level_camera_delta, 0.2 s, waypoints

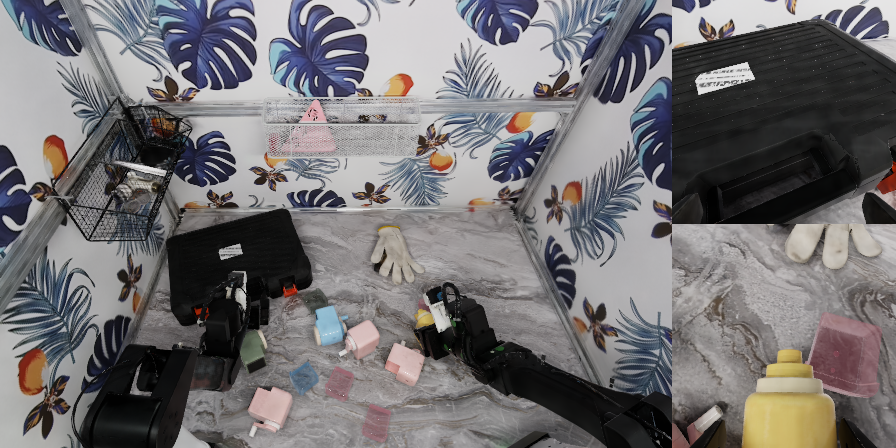R 226 808 398, -27 72 64, 92 1 39, 66. L -231 787 477, -2 36 93, 100 7 0, 92. Camera 872, 0 74 67, 100 0 0

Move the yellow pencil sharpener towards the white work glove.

R500515501500499499499
